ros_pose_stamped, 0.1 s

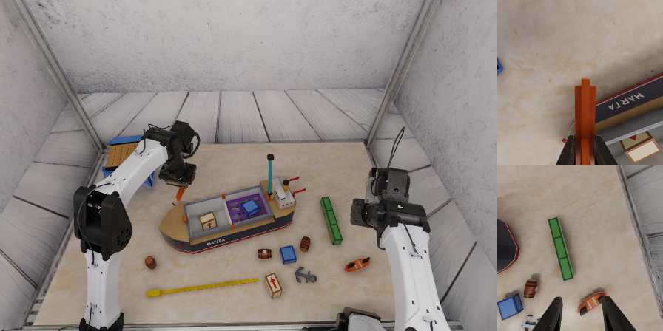R 267 -369 201, 54 -13 -83, -23 -97 0, 41. L 433 158 134, 19 0 -98, -20 -98 -4, 15. Camera -136 -49 865, 66 -1 -75, -2 -100 -1
right_pose: {position: {x: 0.2673, y: -0.3689, z: 0.2006}, orientation: {x: 0.951, y: -0.111, z: 0.286, w: 0.035}}
right_gripper: {position: 0.0408}
left_pose: {position: {x: 0.4329, y: 0.1583, z: 0.1337}, orientation: {x: -0.990, y: 0.101, z: -0.093, w: 0.010}}
left_gripper: {position: 0.0151}

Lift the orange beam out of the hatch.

right_pose: {position: {x: 0.2675, y: -0.3688, z: 0.2007}, orientation: {x: 0.951, y: -0.110, z: 0.286, w: 0.035}}
right_gripper: {position: 0.0422}
left_pose: {position: {x: 0.4546, y: 0.1820, z: 0.1236}, orientation: {x: -0.973, y: 0.197, z: -0.121, w: -0.019}}
left_gripper: {position: 0.0000}
